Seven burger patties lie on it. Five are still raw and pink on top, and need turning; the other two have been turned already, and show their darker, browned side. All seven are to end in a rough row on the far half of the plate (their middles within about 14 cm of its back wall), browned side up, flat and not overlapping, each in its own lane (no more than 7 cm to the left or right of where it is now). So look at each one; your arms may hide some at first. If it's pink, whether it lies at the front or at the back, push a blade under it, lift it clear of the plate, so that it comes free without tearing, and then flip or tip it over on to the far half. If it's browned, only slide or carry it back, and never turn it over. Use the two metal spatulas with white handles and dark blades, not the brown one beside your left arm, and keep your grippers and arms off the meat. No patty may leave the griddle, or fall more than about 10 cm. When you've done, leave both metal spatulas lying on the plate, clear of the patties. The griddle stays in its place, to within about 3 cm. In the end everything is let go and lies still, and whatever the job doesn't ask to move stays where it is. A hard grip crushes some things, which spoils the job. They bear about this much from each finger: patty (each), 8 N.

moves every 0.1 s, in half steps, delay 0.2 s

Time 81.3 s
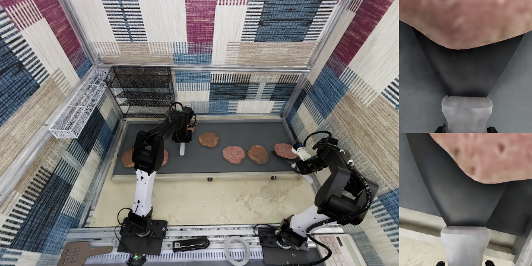C550 R626691351495597525595497530031 L475693394497599511600503502031

R490502478493500505490 L502494511505502495490
R491502482493500503490 L502494511505502495490
R492504486 L504494509505500497490
R494506491 L505494507
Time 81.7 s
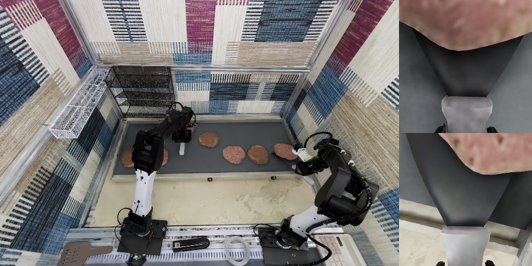C550 R625691349494597523596499529031 L475693394497599511600502502031

R497506493 L505494507
R497506495 L503494507
R498504498 L503494505
L501494504
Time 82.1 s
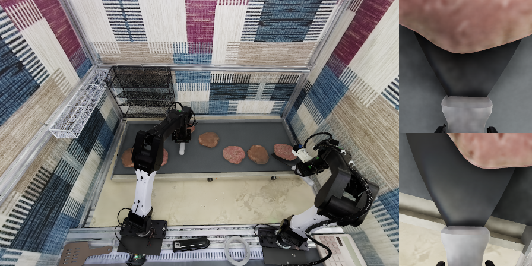C550 R625691348493597522596500529031 L475693395498599511600502502031

L502494502
L502494502
L500494500
L500494500
L500496500
L500496500
L500496500
L500496500
L500496500
L498496502
L498496502
L500496500
R509498494498504500490 L500496500
R517494487496508501490 L500496500
R517492477494510501490 L498496502
R515490466494512499490 L500496500
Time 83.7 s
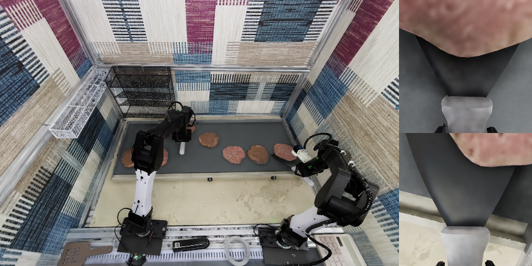C550 R625691347493598521596500529031 L475693395499599512600501502031

R504486456491512502490 L498496500
R497482442487510506490 L500496500
R493466450486506508490 L501498514516498499490
R494452458488504508490 L507498526531498498490
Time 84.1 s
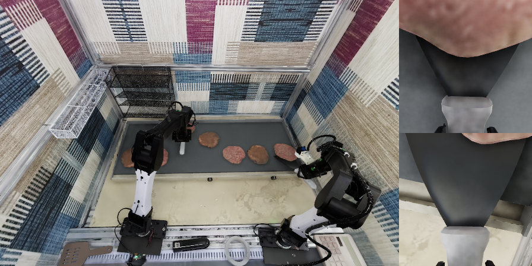C550 R627690343494598519597501524031 L475693395499599512600501502031

R499428482491500506490 L504500513535496498490
R506404503495496503490 L504500499531496500490
R505422507 L507504497520498500490
R503438519497494504490 L503510484514498501490
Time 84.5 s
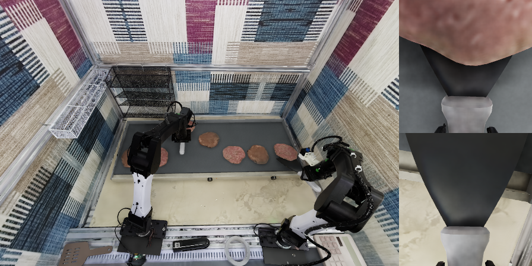C550 R627683338492599514598505521031 L475692396499597524600500503031

R500452531497494506490 L497516473509498504490
R506448546499494506490 L492520458505496505490
R506450568506494501490 L495508448
R502460578508494501490 L498496445504498503490
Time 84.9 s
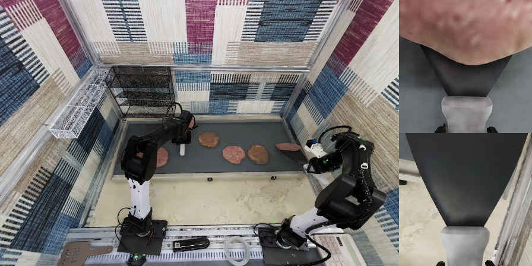C550 R629672342493599516598503522031 L475690393499594533600500504031

R496470585509494504490 L500492437504498501490
R496484564505496505490 L499500451
R491494570507498505490 L497510449
R484500576509498508490 L494522444493496505490
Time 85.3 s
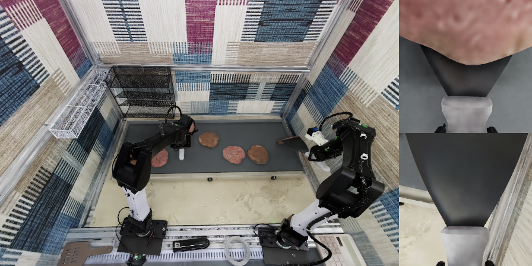C550 R631665354496598521597499526031 L475686385499593537600500505031

R480500594511498506490 L492530425491496506490
R486502577509500506490 L495528440491496506490
R484510576509500506490 L492526433489496506490
R481514578505498505490 L491526427489498506490
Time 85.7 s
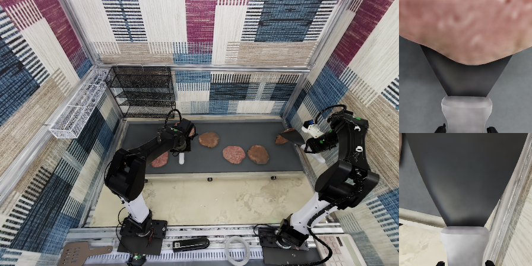C550 R629664364495597524596498528031 L476685378499592539600499506031

R476518593505496505490 L489532406486498508490
R472516593510500502490 L499526406489502504490
R475514577514506499490 L508520414494502501490
R471510523510512500490 L506536426491504502490
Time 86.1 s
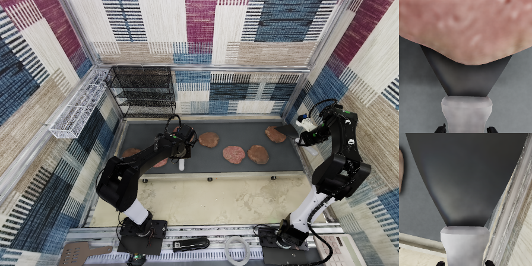C550 R626666375494596526596498529031 L476684368500592538600498506031

R467512482506516499490 L498554433487504506490
R466508453500516500490 L492566444484504509490
R464490444502516498490 L490570453480504510490
R465484449507516495490 L491564460478504508490
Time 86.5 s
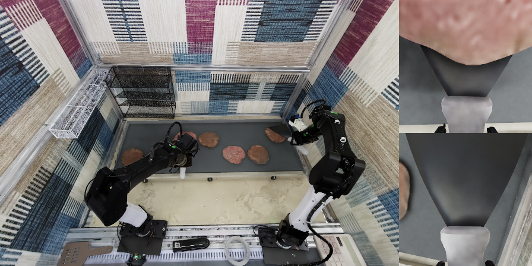C550 R620671376493596526597500526031 L479684357503592538600496502031

R460494442505516497490 L491562462476506508490
R472498462503512496490 L493558464477506506490
R474502463500514498490 L489558463472504509490
R473506458500516498490 L486556465468504510490
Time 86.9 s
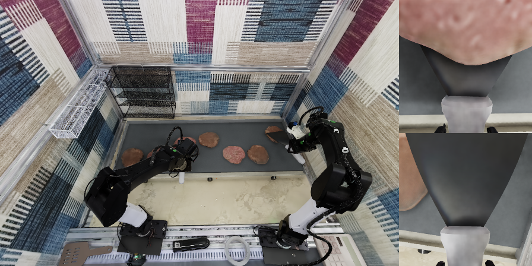C550 R613671365495597525598500519031 L478689353502594534600497501031

R463512438496516497490 L483560460463504511490
R458508431496518497490 L483552462461504513490
R460504433498520498490 L484538466461504511490
R462508434498522498490 L487526469464504509490
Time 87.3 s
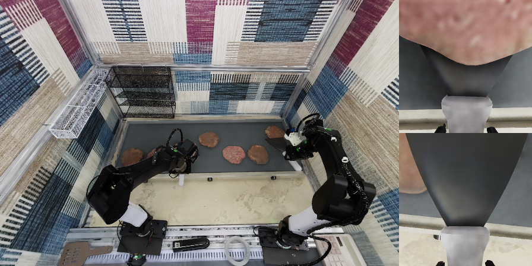C550 R607673356496597523599501513031 L477692351501596527600498501031

R476508457498518498490 L491524472468504508490
R476510455496518497490 L491522472468504508490
R475512449494518497490 L489522471468504508490
R464518430493520497490 L489518473466504508490
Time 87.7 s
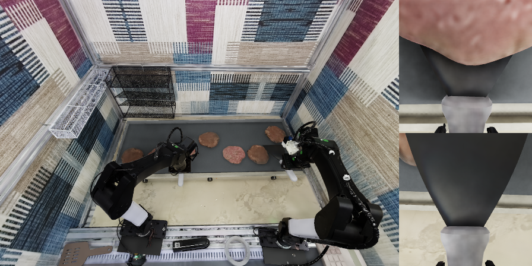C550 R600673345498597523600501506031 L477692351500598520600499502031

R473510446494518497490 L489520473470504507490
R472510446496514497490 L491520472468504506490
R468512445498512498490 L492520468468504506490
R462516442498508498490 L493520470468502508490
